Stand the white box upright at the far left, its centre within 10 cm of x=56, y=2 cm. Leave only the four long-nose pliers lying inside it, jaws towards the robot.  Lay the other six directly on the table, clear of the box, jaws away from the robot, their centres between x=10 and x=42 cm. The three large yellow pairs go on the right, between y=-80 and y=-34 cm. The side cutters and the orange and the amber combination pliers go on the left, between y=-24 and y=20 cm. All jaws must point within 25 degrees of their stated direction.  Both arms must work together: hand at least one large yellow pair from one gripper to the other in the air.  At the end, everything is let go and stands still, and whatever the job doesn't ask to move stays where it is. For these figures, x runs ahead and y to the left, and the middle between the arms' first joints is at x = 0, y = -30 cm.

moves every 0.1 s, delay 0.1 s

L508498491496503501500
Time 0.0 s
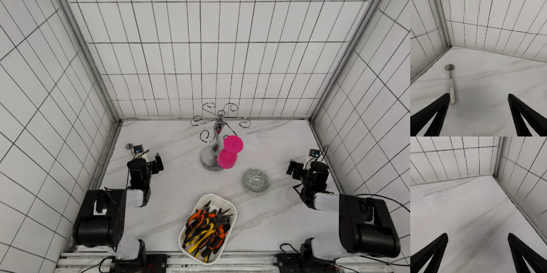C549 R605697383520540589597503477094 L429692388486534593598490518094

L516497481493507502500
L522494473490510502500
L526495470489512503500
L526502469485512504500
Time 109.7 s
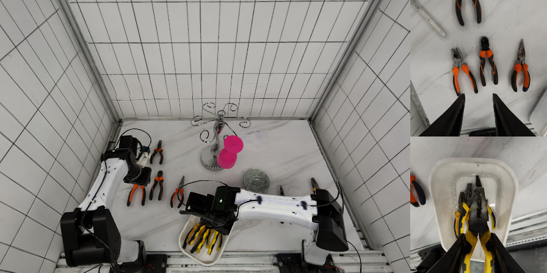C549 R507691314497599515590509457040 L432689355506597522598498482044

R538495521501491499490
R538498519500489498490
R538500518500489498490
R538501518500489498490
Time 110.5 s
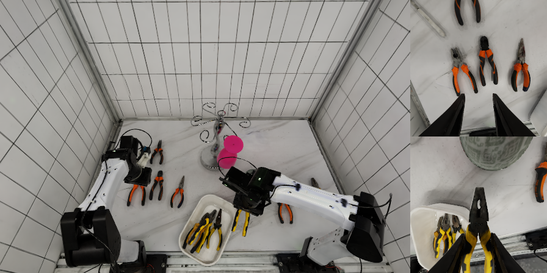C549 R535689329500599516594505467040 L434689354505598521598499480044

R538504515499487497490 L533498482500503502500
R538504515499487497490 L530499482499501502500
R535505513499488498490 L526501482498499502500
R534505513499488498490 L526502480498499503500
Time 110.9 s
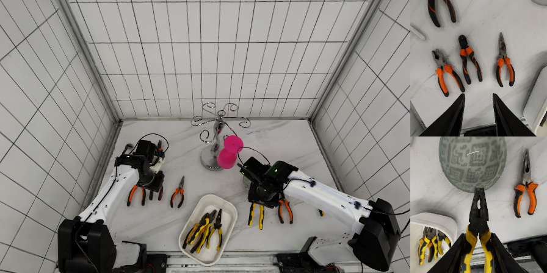C549 R548690335502599515596502474040 L446689349506597522596501471044

R534506513499488499490 L527502478498499503500
R529505513500489499490 L523501480498498503500
R530506513500489499490 L522500480499498503500
R530507514500489500490 L522501478499498503500
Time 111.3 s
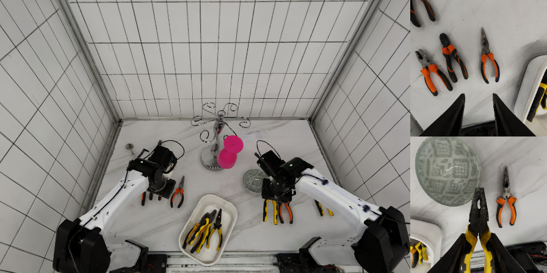C549 R561691339504599514598499479040 L457689344505598521594503465044

R527506512500490500490 L519501480499498503500
R528507512501490500490 L519501478499498503500
R529507513501489500490 L519501477499498504500
R525507512501490501490 L515501479499498504500
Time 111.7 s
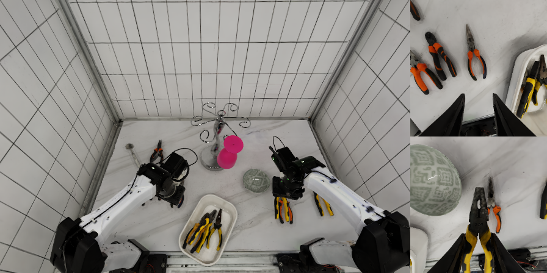C549 R572693343505599514599498484040 L466689338504598521592505461044

R528507514501490500490 L515501477499498504500
R529508515501489500490 L515502477499497504500
R527508514501490500490 L513502478500497504500
R530512515500490500490 L514502477500498504500
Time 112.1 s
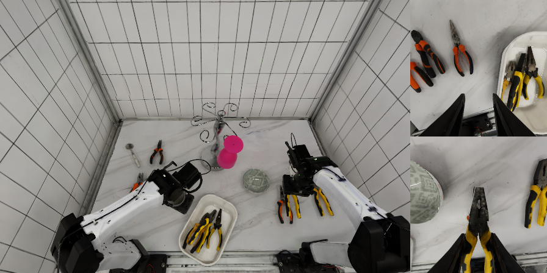C549 R583694346505599515599497488040 L474690330503598521590506457044

R531515515499489500490 L513502477500497504500
R532516516499489500490 L513503477500498505500
R529522516500489500490 L515502475500498505500
R523526516501490500490 L515501476500498505500
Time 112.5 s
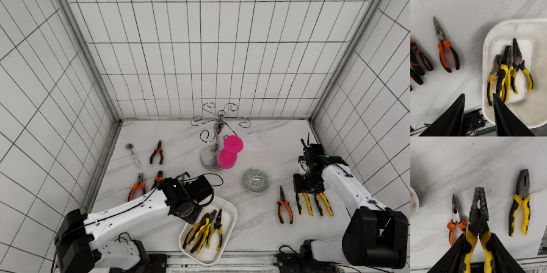C549 R595698349506599514600495493040 L481690322503598521588507453044

R519528515502491501490 L516499478501498504500
R510521512502493501490 L509497489502496503500
R503519511503495502490 L507496492502496502500
R499518510503496502490 L506496492502496503500
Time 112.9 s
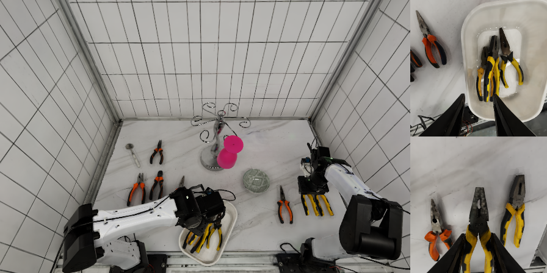C549 R602704351507599514600493499040 L486692315501598520586509450044

R498521507502497503490 L508496491502497503500
R498520506501498503490 L508497491502498503500
R498517506501499503490 L505497494502497503500
R497514507 L503497496502497503500
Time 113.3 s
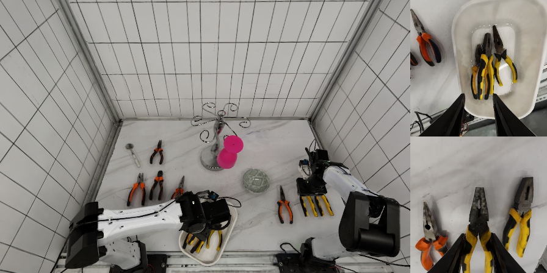C549 R602709352507599514600493501040 L490692311500598520585510449044

R497513506 L503496496502498503500
R497514505 L503496496502498502500
R497514504 L503496496501498502500
R497513504 L502497498501498503500
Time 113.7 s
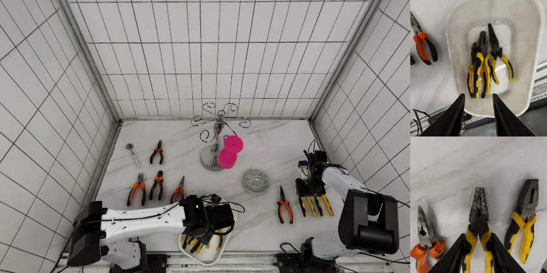C549 R602712352507599515600493501040 L491692309500598521585511448044

R497510504 L500497500501498503500
R497507504 L499497501502498503500
R497506503 L498496501502498502500
R497506503 L498496501502498502500
